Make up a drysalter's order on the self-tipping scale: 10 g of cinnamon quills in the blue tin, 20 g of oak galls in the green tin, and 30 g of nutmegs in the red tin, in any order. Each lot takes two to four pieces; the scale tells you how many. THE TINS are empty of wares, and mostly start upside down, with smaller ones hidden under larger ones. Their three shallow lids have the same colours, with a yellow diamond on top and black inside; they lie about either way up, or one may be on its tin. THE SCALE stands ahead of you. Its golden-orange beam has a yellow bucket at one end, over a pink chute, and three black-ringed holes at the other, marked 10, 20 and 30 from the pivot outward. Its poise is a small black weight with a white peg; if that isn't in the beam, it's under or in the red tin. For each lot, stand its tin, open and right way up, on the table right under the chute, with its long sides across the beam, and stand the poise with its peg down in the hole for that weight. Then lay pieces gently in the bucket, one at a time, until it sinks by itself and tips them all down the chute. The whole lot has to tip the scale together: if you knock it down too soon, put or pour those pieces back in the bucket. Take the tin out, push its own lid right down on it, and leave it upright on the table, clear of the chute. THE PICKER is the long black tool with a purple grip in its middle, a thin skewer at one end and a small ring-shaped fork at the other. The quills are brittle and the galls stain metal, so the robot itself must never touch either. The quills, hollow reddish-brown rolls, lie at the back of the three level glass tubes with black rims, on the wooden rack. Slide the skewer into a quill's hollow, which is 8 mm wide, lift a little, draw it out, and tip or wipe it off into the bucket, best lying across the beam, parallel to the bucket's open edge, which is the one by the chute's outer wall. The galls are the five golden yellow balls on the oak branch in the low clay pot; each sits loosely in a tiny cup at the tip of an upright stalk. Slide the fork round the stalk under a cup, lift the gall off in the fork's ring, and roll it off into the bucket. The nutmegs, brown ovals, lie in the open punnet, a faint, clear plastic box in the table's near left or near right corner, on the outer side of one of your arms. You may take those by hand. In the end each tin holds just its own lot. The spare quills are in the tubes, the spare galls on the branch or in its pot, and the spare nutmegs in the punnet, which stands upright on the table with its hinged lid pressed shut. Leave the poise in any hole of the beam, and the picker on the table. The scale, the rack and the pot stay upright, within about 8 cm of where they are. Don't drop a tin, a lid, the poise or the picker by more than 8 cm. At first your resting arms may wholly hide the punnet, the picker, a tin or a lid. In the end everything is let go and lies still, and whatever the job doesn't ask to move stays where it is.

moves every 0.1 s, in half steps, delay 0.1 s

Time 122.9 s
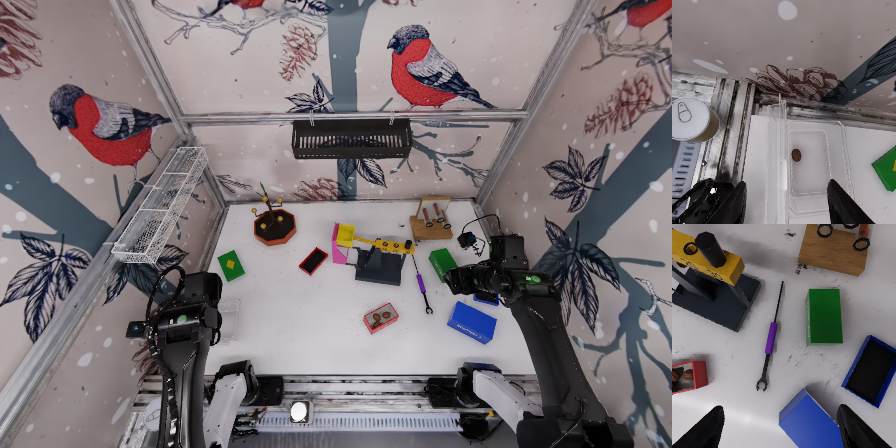C550 R581673345486582555597500525076 L399671303433573509493482598052

hold
hold
hold
hold
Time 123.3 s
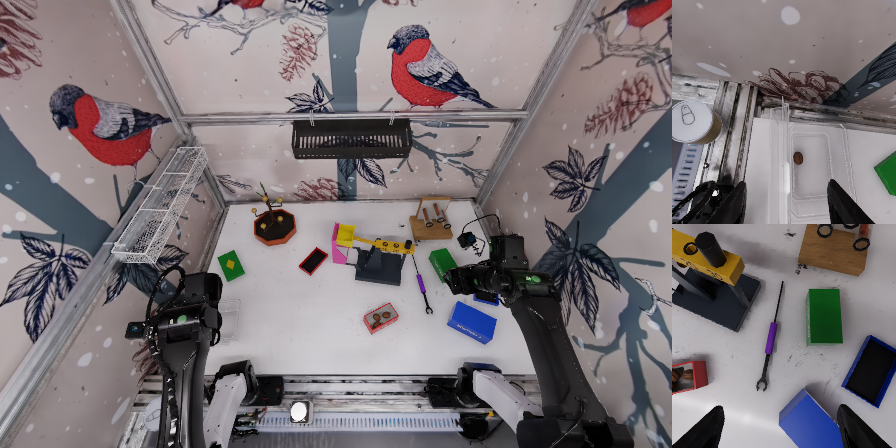C550 R581673345486582555597500525076 L399670303432573508492482598052

L499502504
L499504506504502499500
L499520504506502499500
L502534502508502499500
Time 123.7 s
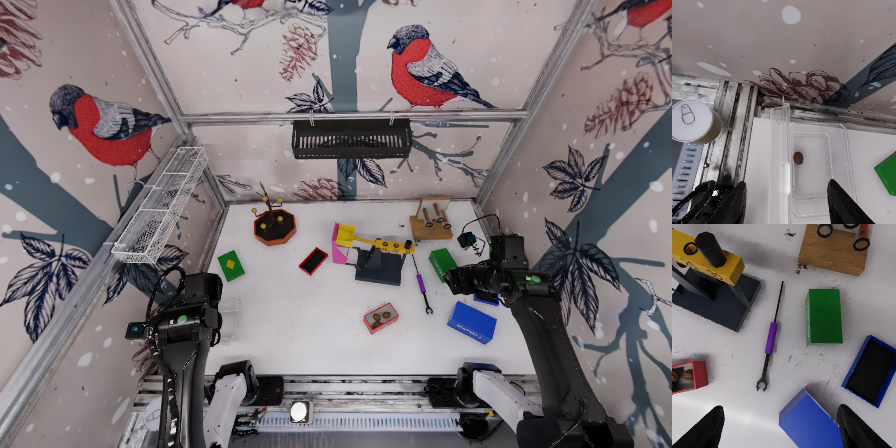C550 R581673345486582555597500525076 L399671302432573509492481598052

L501544506508502499500
L502546514508502499500
L501542518506502499500
L501538518504502499500
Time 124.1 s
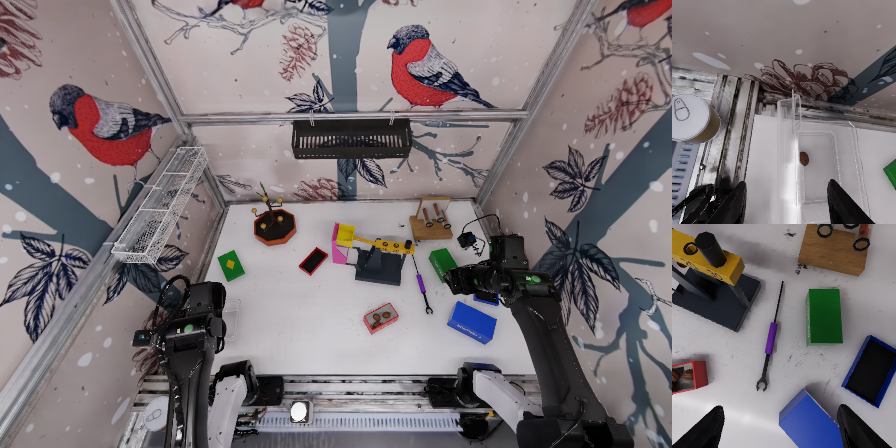C550 R581673345486582555597500525076 L399679302432573508492481598052

L502524514
L503512510502502498500
L503502508
L501500508
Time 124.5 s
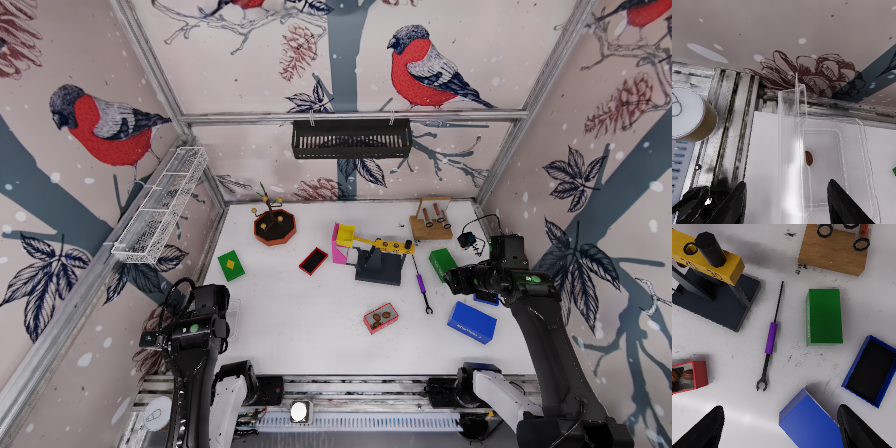C550 R581673345486582555597500525076 L399682302432573508492482598052

L501500506
L501500506
L501500506
L501500506
L501502506
L501502504
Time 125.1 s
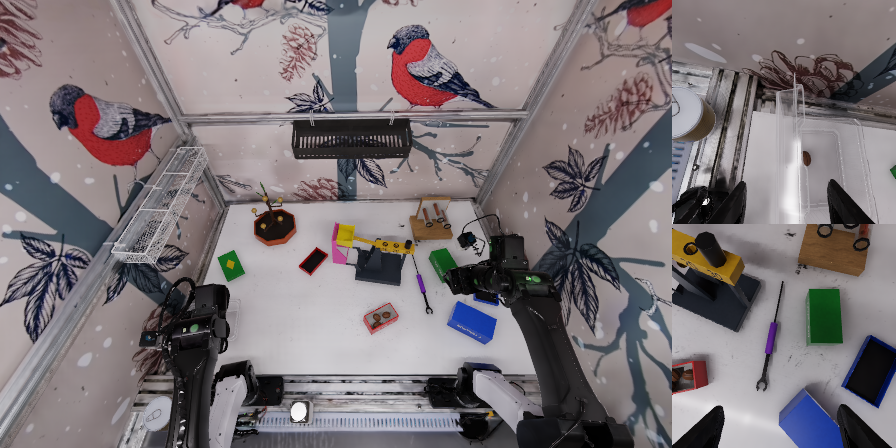C550 R581673345486582555597500525076 L399682303432573509492480598052

L502502502
hold
L504502501
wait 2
L502502500500500498460
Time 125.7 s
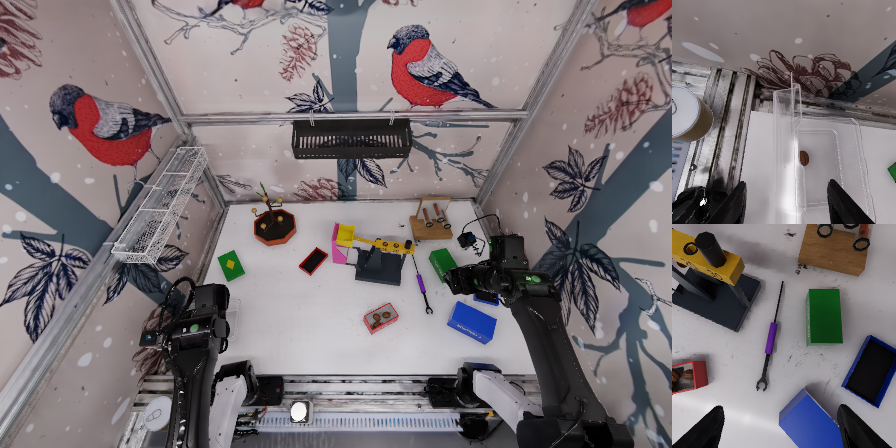C550 R581673345486582555597500525076 L399682303432573510492480598052

L500502498500500500460
L500500498500500500475
L500500498500500500494
L500500498500500500494
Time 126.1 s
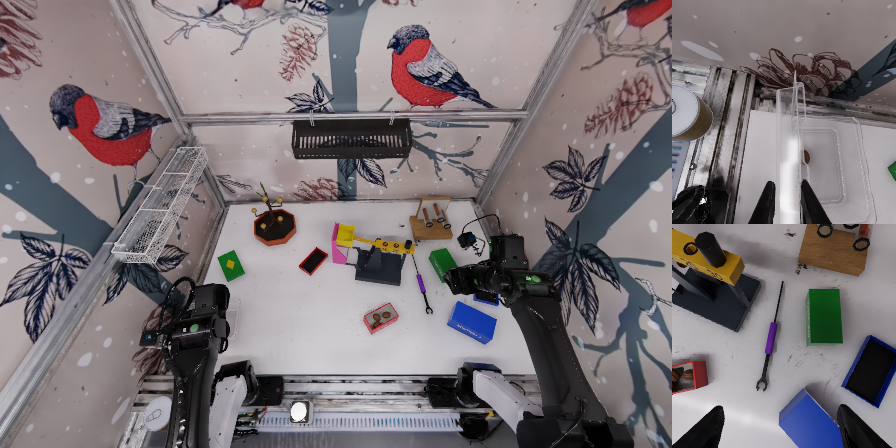C550 R581673345486582555597500525076 L399682303432573510492480598015

L500500500500500500494
L500500500500500500504
hold
hold
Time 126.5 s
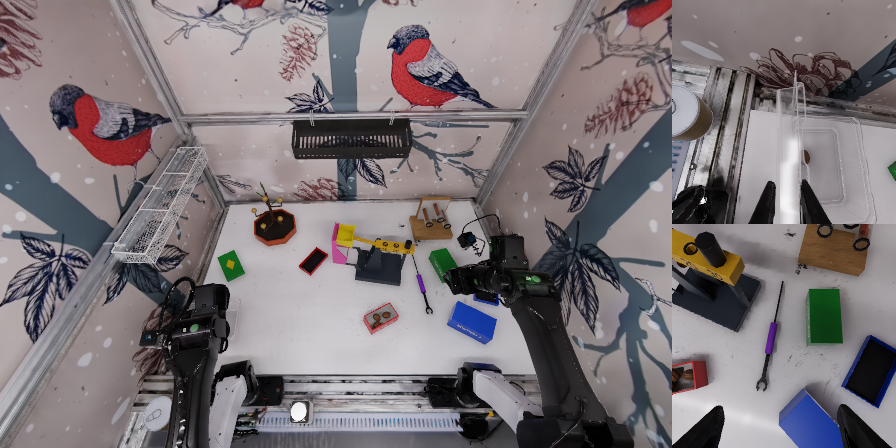C550 R581673345486582555597500525076 L399682303432573510492480598015

hold
L500500498
L498498498498498500500
L497498506486496500500
L498494514474496498490
L495492532454496497490
L496488542444498496504
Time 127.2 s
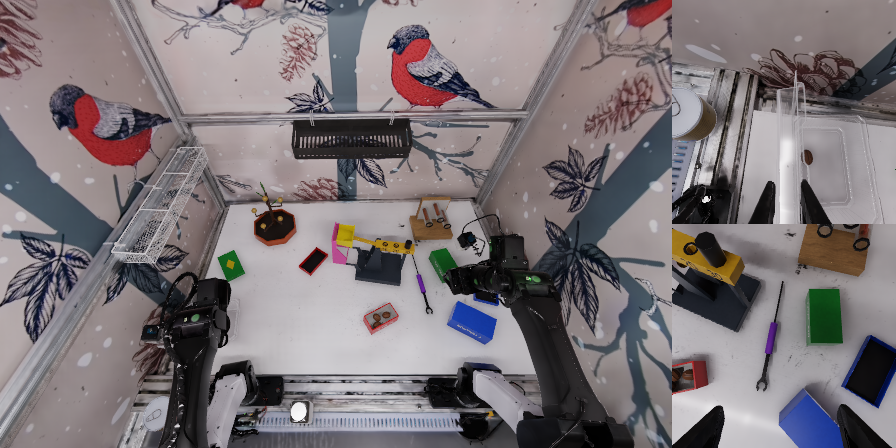C550 R581673345486582555597500525076 L399682306433574500492492599015

L496492552436498495500
L496494556434498494500
L496500556436500495490
L496506554440500495490
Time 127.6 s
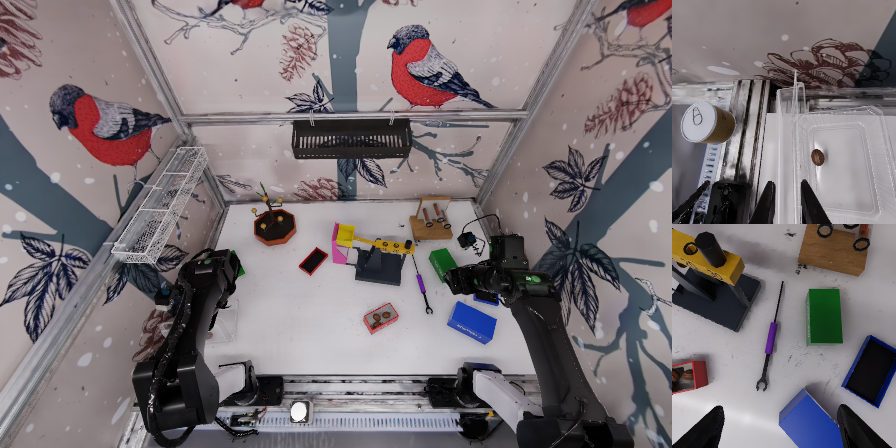C550 R581673345486582555597500525076 L398683317436571471493532594015

L497506548456500498504
L497508546468498499500
L500504528482498499500
L502500516490498501490
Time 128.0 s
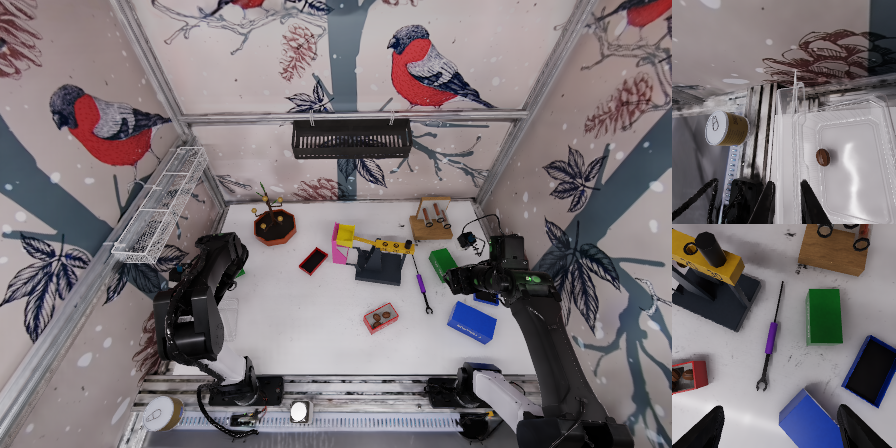C550 R581673345486582555597500525076 L397686324437564457494552585015

L503496505
L502496500498498500504
L502496498
L502496498
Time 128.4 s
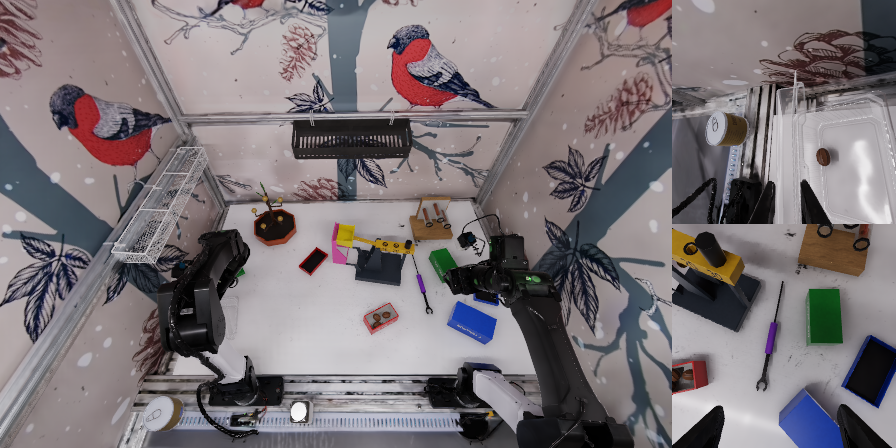C550 R581673345486582555597500525076 L397686325437564456494552585015

L502494498496498499490
L501496496
L501496492494500499504
L501496490
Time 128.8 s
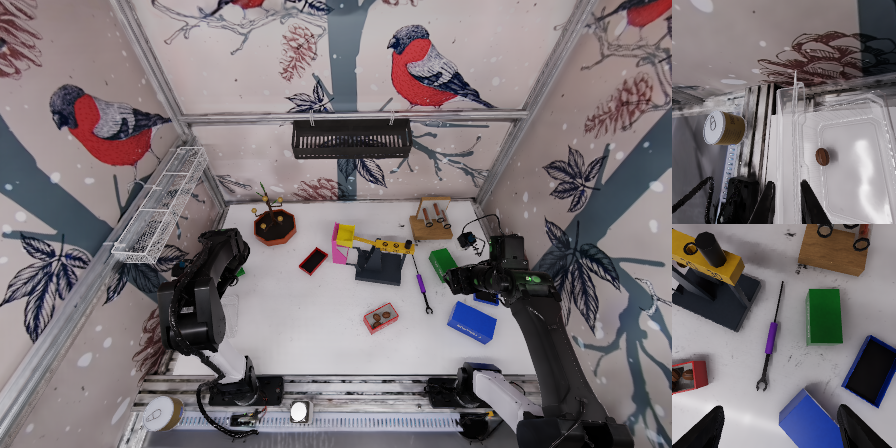C550 R581673345486582555597500525076 L397686326437564457493551586015

L501496490
L501496490494500499490
L501496490
L501496490494500499504
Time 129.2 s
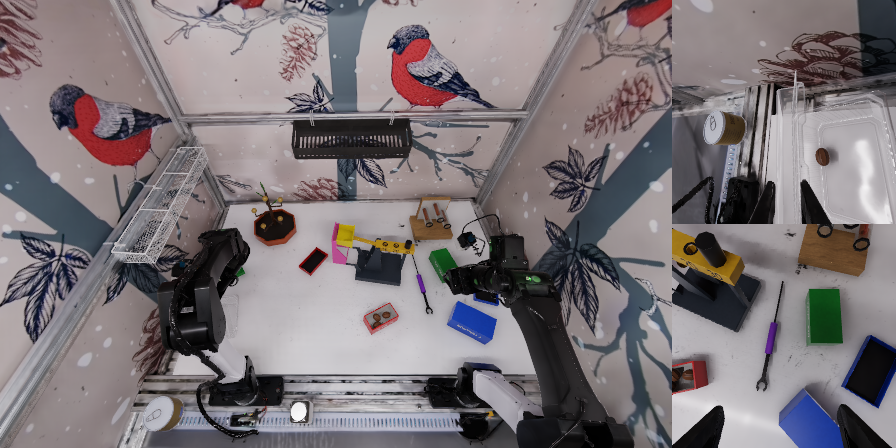C550 R581673345486582555597500525076 L397686326437564457493551586015

L501496490
L501496490
L501496490494500499490
L501496490
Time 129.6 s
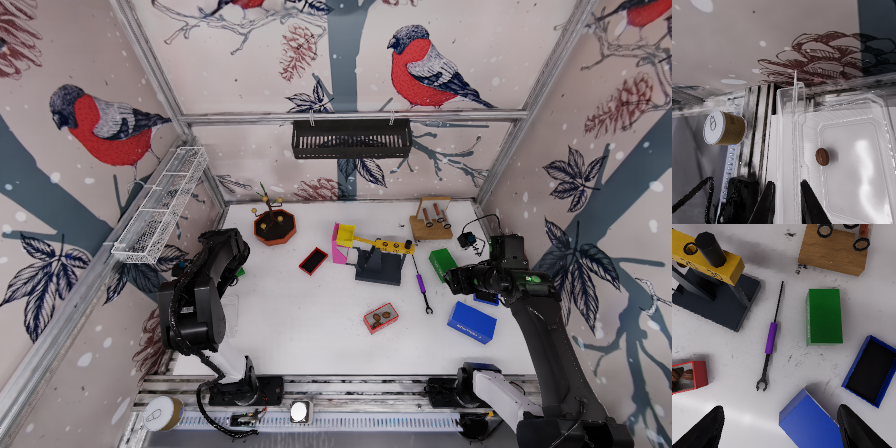C550 R581673345486582555597500525076 L397686326437564457493551586015

L501496490494500499504
L501496490
L501496490
L501496490494500499490
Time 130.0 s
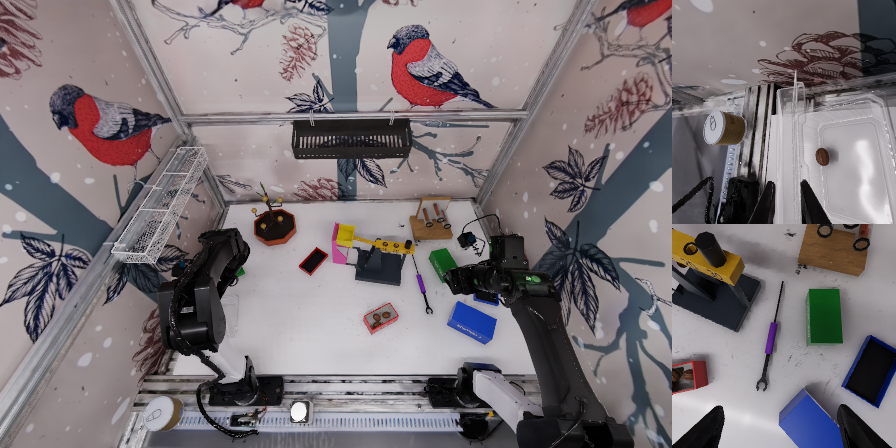C550 R581673345486582555597500525076 L397686326437564457493551586015

L501496490
L501496490494500499504
L501496490
L501496490
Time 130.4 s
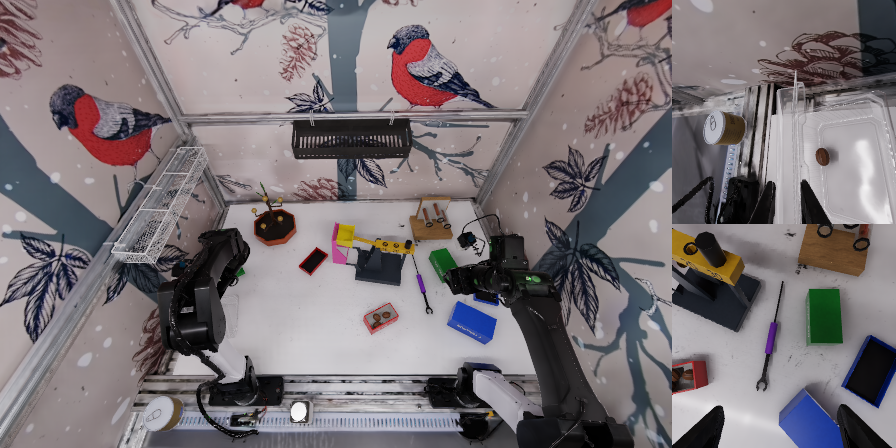C550 R581673345486582555597500525076 L397686326437564457493551586015

L501496490
L501498496496500499530
L500502500498500498530
L499514520505498497519
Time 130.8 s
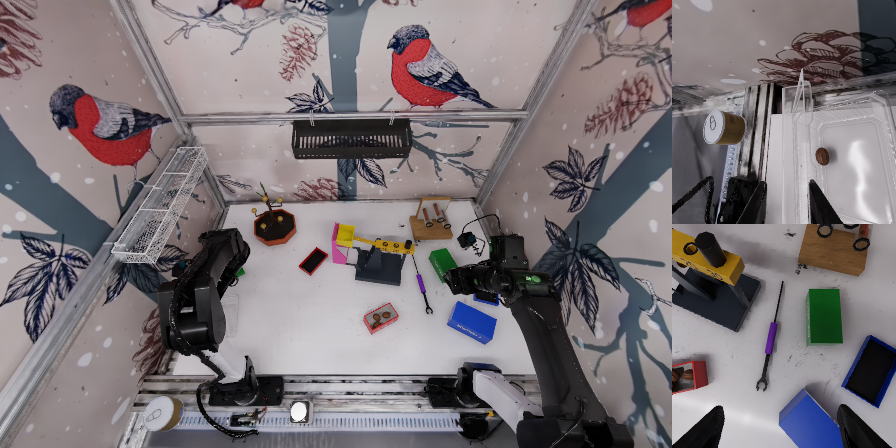C550 R581673345486582555597500525076 L397686326437565457494551586043

L496524538511496494500
L497540564524496487500
L495548590539494483500
L492556612564494475500
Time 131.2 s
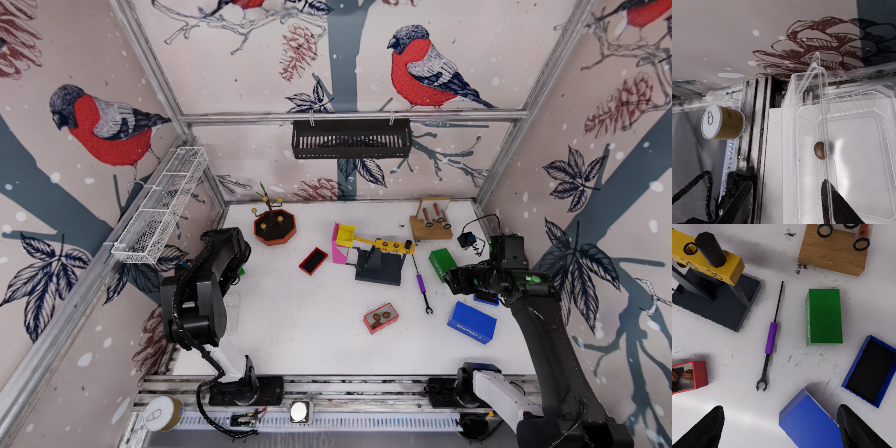C550 R581673345486582555597500525076 L399689328442567454495553584043

L488566636587492470500
L484568637597492470500
L482562635603494471500
L480552612592496477500
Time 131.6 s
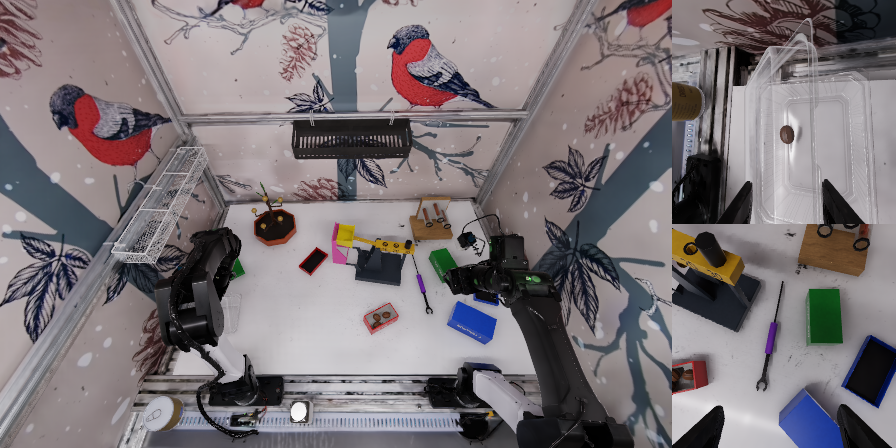C550 R581673345486582555597500525076 L399698334459586468494532594044

L475542601583498484500
L473536603574498495500
L471530599561498501500
L473534603554498504500
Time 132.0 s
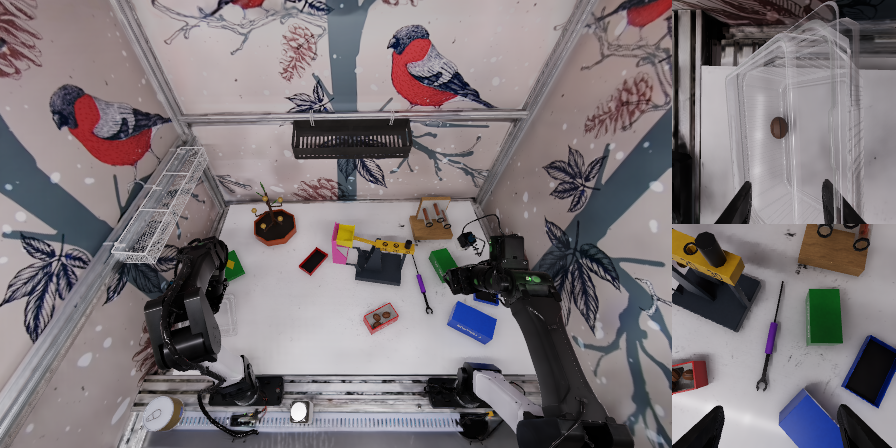C550 R581673345486582555597500525076 L398701332467592477493522597045

L473540603550498503500
L473546603550498503500
L475550603550498503500
L475550601548498503500
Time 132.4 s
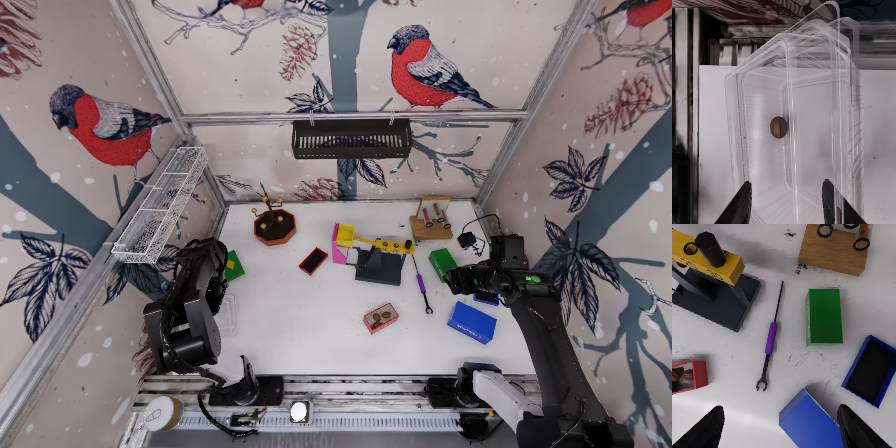C550 R581673345486582555597500525076 L398702332467592478493521598045

L475552601546498503500
L475550601546498503500
L475550601546498503500
L475550601546498503500
L475550603546498503500
L475550601546498503500
L475550601546498503500
L475550601546498503500
L475550601546498503500
L476548594542498502500
L479548586538498502500
L485538562528498502500
L490530539516498502500
L495518523508498503500
L497508508501500504500
L497502506501500504500
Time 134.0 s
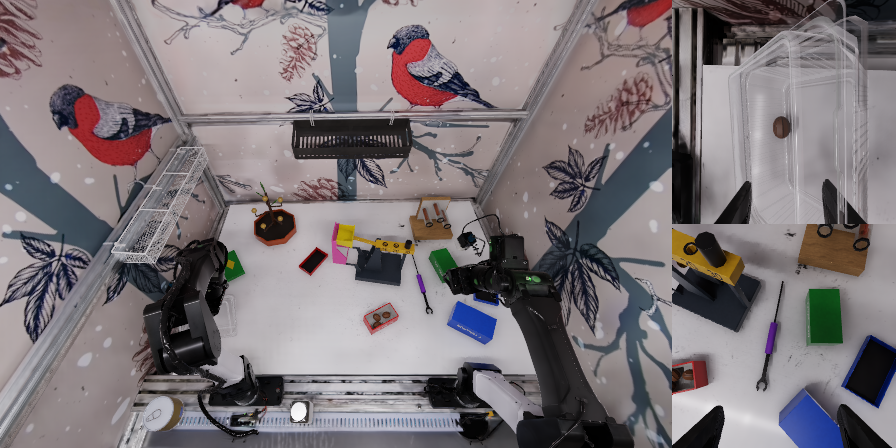C550 R581673345486582555597500525076 L400702328469591473493526596045

L493490519509500509500
L486492540519500511500
L480496556529502512500
L474498565532500515500
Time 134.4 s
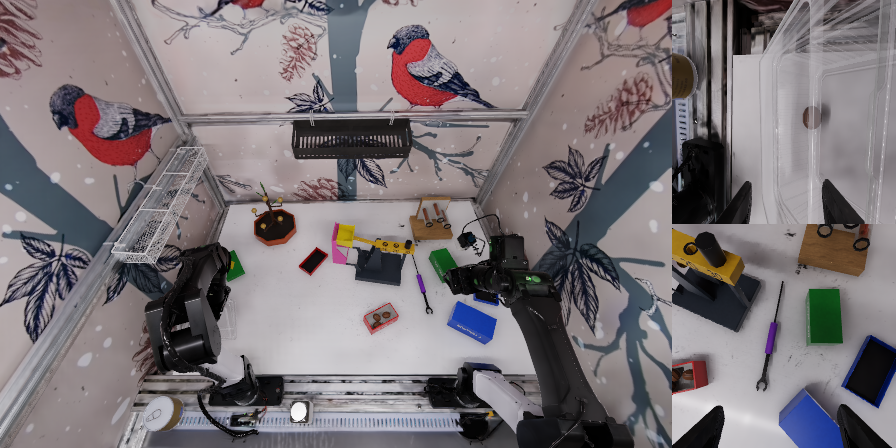C550 R581673345486582555597500525076 L402701323471589464494535593045

L472498567534500515500
L472500567534500515500
L472500567534502515500
L472498567534502515500
L472498567532500515500
L475500561531500513500
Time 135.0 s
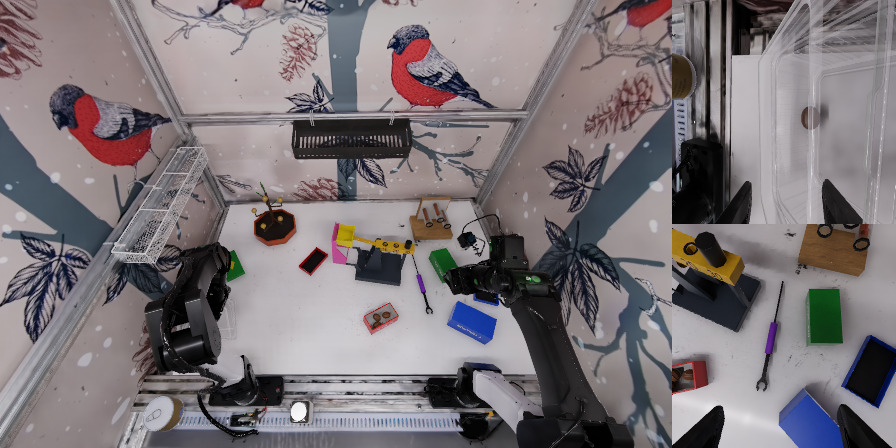C550 R581673345486582555597500525076 L401701325469589467493532594045

L478500555527500512500
L481504544521500509500
L487502534517500507500
L490502527514500504500
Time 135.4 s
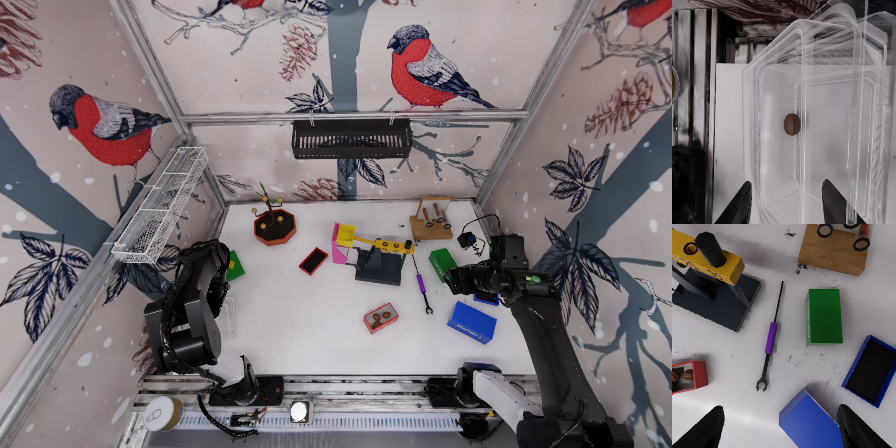C550 R581673345486582555597500525076 L399701329466590474493525597045

L493502519510500501500
L496500512
L499502508
L501502504
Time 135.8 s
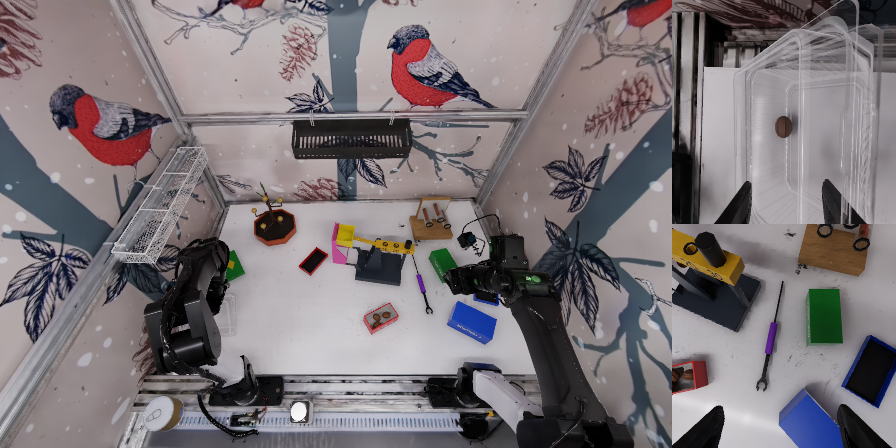C550 R581673345486582555597500525076 L399701332465591478492521597045

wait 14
L503502494496500499500
L503500490494498499500
L504500486484498500500
L503500480476498498500
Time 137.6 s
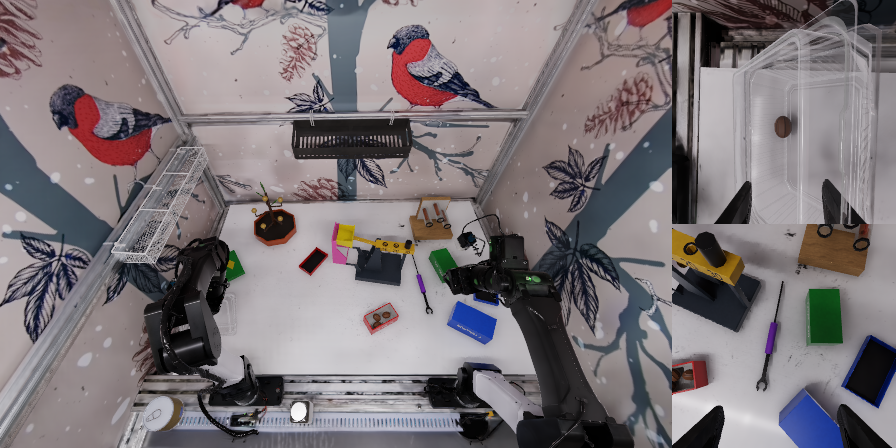C550 R581673345486582555597500525076 L399701332465591478493521598045

L501502480468498497500
L501502480466498499500
L501500480464498499500
L499498478464500501500
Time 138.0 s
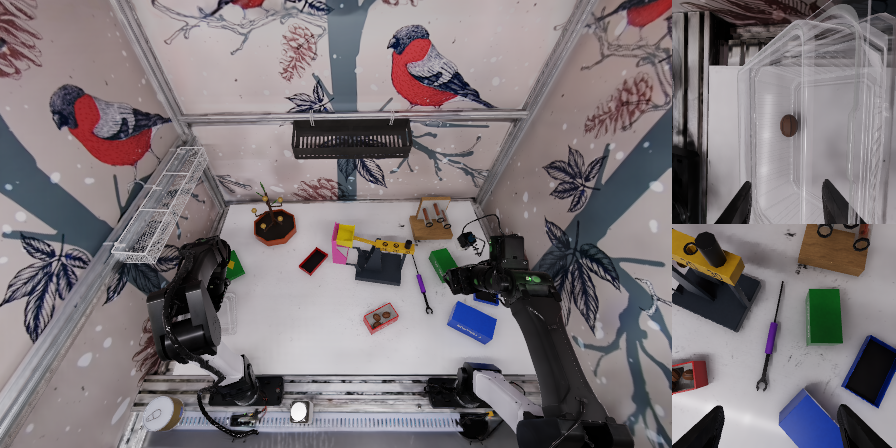C550 R581673345486582555597500525076 L399702332468589468493532595045

L498500475463500503500
L498500473461500502500
L496500473461500504500
L494500475461502504500
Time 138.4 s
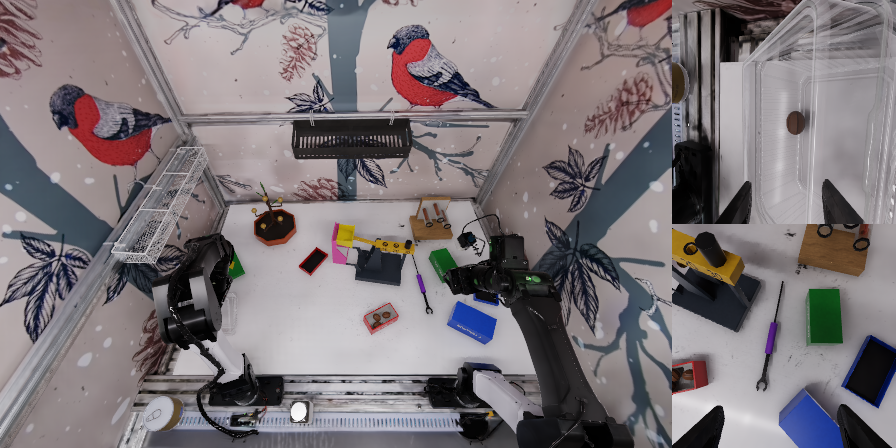C550 R581673345486582555597500525076 L400704331470585457493543590045

L493500477463502505500
L495504477465502505500
L495502481471502504500
L494502483479502505500
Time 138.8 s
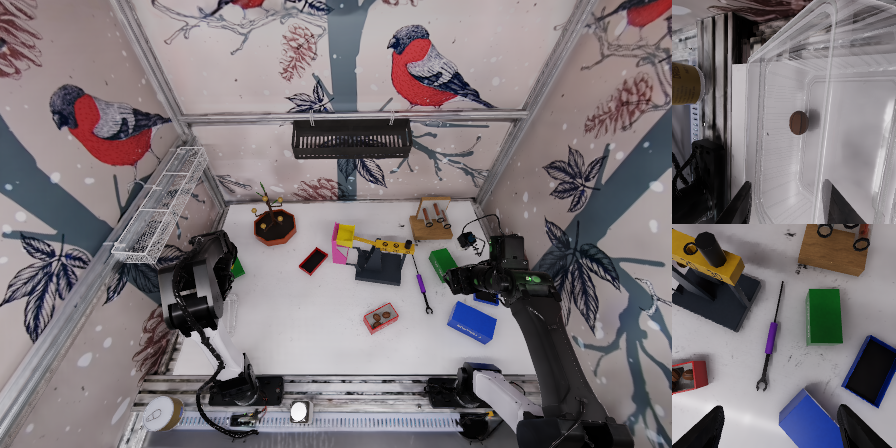C550 R581673345486582555597500525076 L399705331470580448494553585045

L494502485483502504500
L496500485485502504500
L496500485485500504500
L496500485485500504500
L496500485485502504500
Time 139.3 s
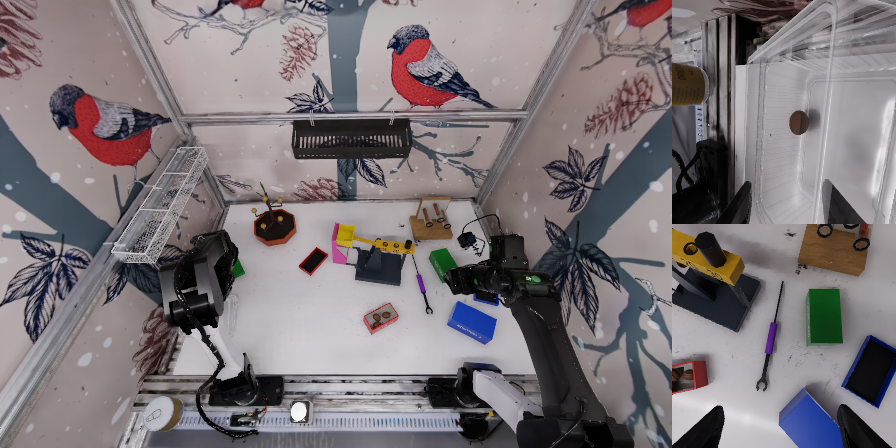C550 R581673345486582555597500525076 L399705330470579446494555584045

L496500487489502504500
L497500493493500503500
L497498495
L499498496
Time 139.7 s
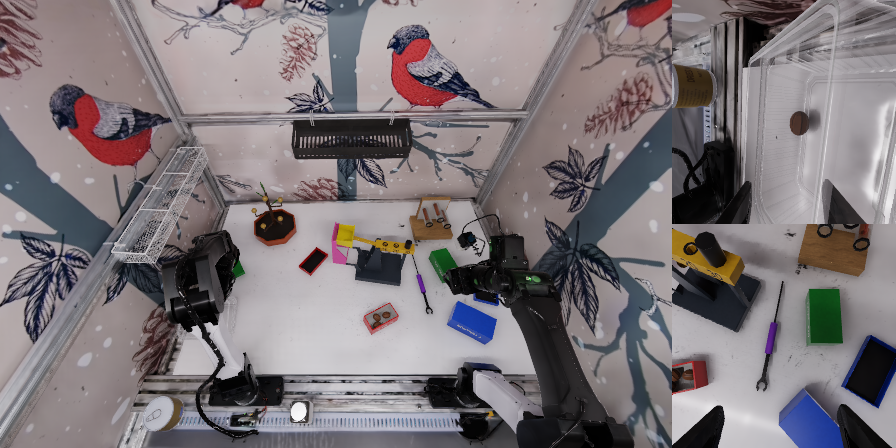C550 R581673345486582555597500525076 L399705329468576443494558581045

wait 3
L498500498
L496500497498502500500
L495504495494500499500
L493508495490500499500
L491512493488502498500
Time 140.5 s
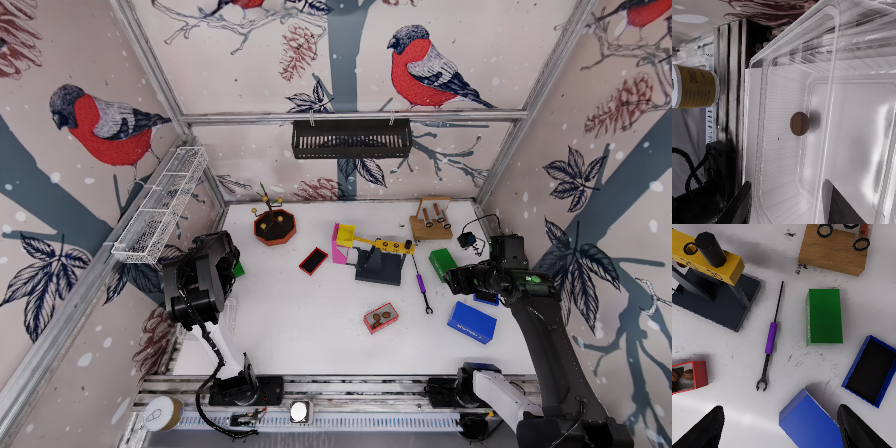C550 R581673345486582555597500525076 L399706328468574441494561579045

L492514497490500499500
L492518499492500499500
L492520501494498497500
L493522503496498497500
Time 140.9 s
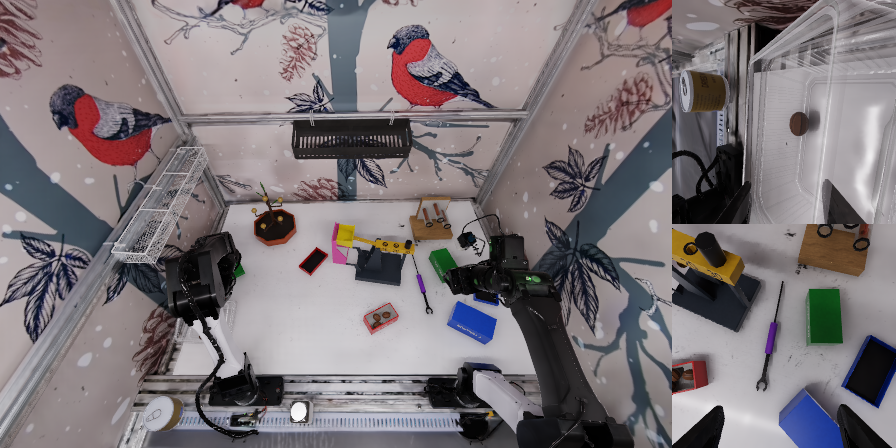C550 R581673345486582555597500525076 L398707326467569436495567574045

L493522507
L497520510
L498520512507496497500
L498520512507496497500
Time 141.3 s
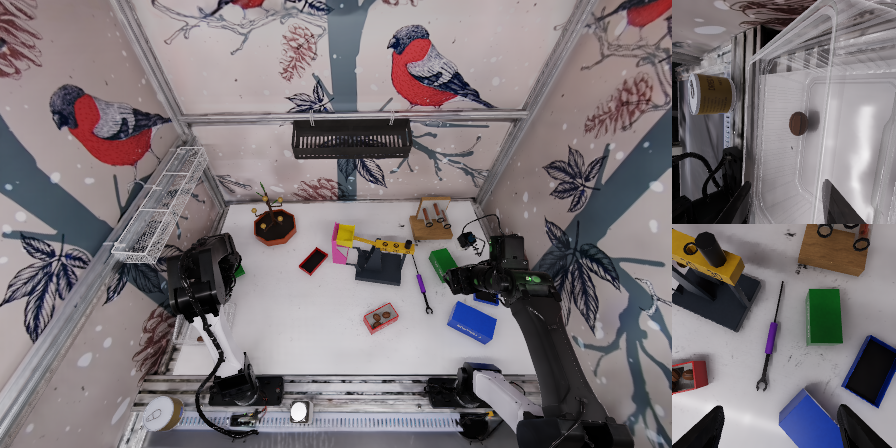C550 R581673345486582555597500525076 L397707326467567433495569572045

L498518512507496497500
L498518512508496497500
L498518512508496497500
L500518514508498497500
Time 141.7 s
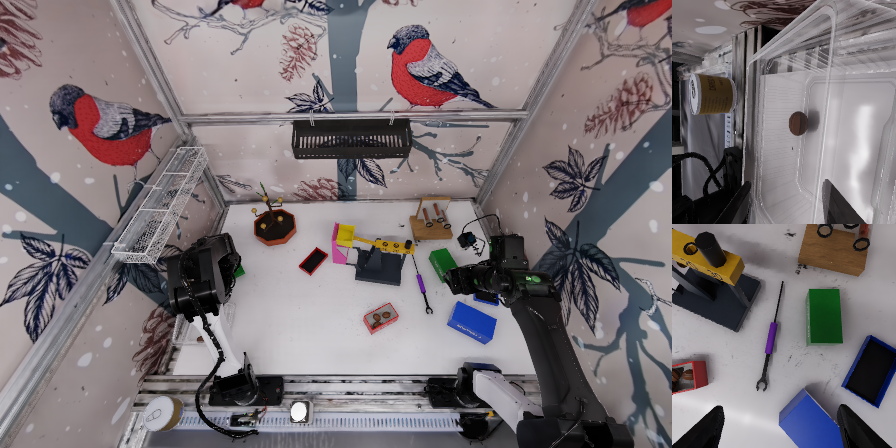C550 R581673345486582555597500525076 L397707325467566433495570571045

L500518514508498497500
L502516514510498497500
L502516514510498497500
L502516514510498499500
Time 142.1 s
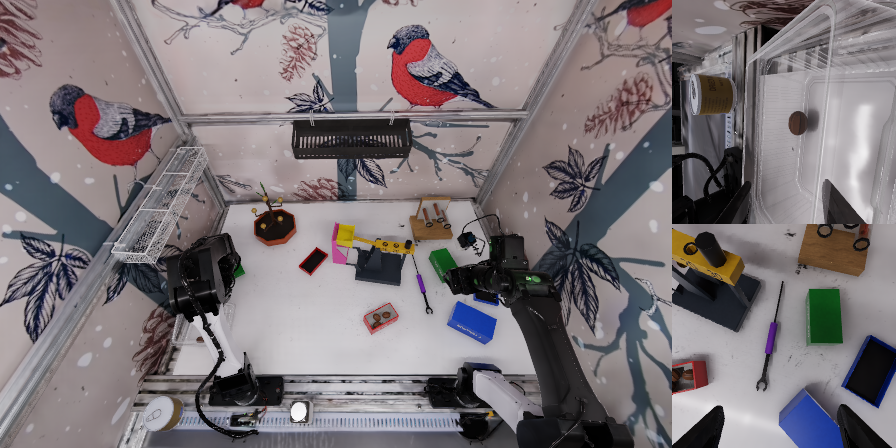C550 R581673345486582555597500525076 L397707325467566432495570571045

L504514513508496499500
L508512511506496499500
L515510510500496498500
L521506509496496499500
L525506508492496499500
L527504508492496499500
L525504508496496499500
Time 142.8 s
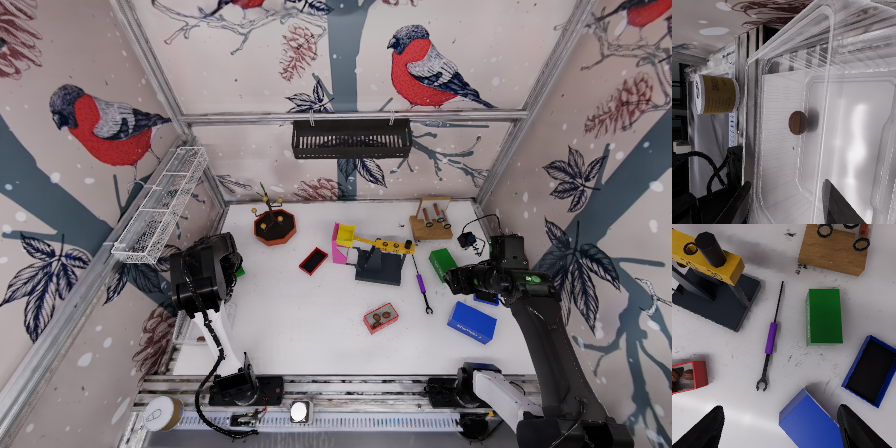C550 R581673345486582555597500525076 L398708326467562429496574567045

L521504509
L517502507
L517502507502494498500
L515502506504494499500
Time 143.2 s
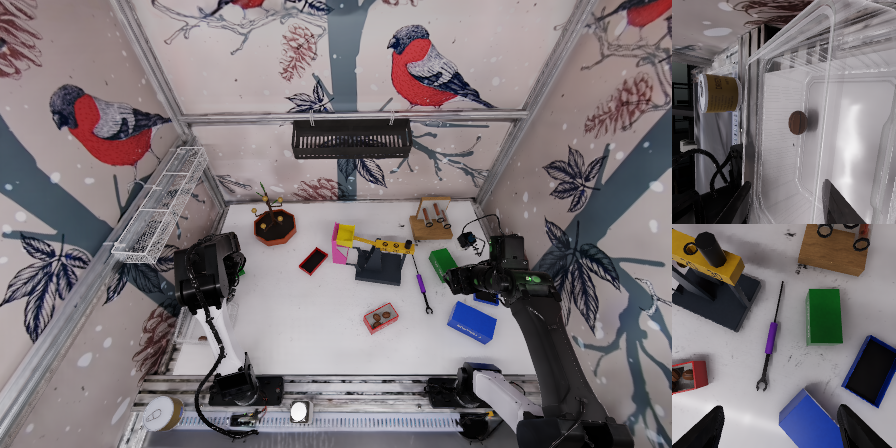C550 R581673345486582555597500525076 L398708327466561428496575566045

L515502506504494499500
L515502506504494499500
L516502504504494499500
L514502504
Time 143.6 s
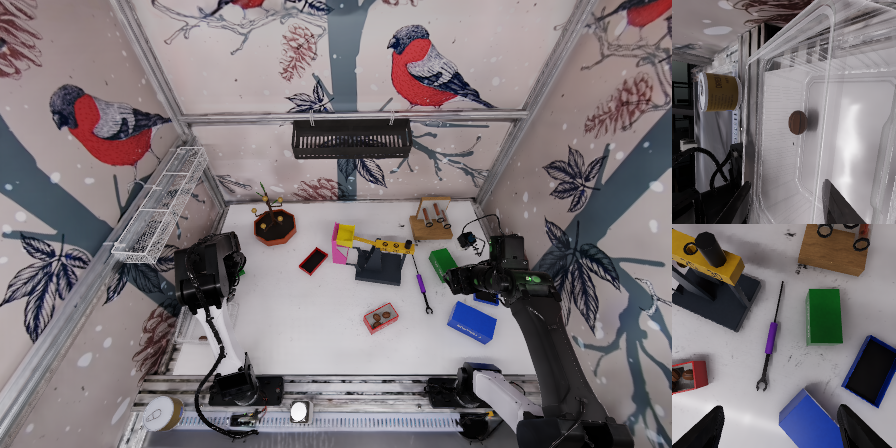C550 R581673345486582555597500525076 L399708327467561428495575566045

L510502503
L506502503
L504502503
hold
